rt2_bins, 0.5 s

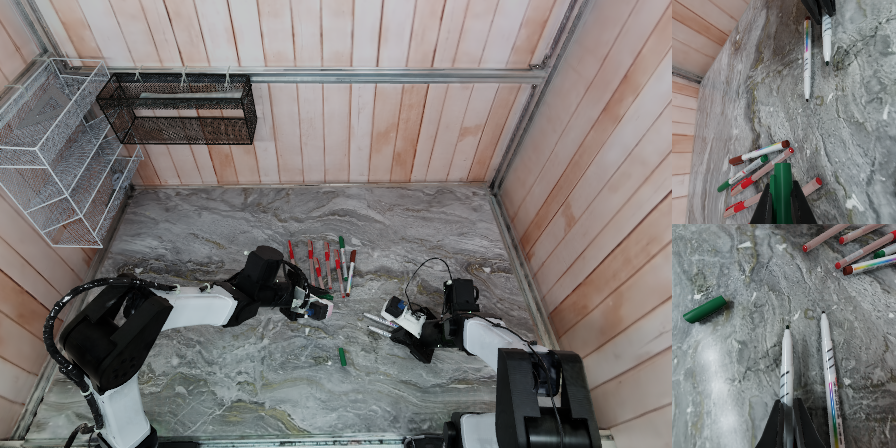R 236 -207 34, 27 64 -72, 90 -43 -3, 9. L 323 -41 72, 25 -81 -52, -69 22 -69, 13. Camera -129 -61 878, 64 -1 -77, -2 -100 0

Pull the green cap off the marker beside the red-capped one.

0 128 127 119 128 128 128 255 128 128 128 128 128 128 255
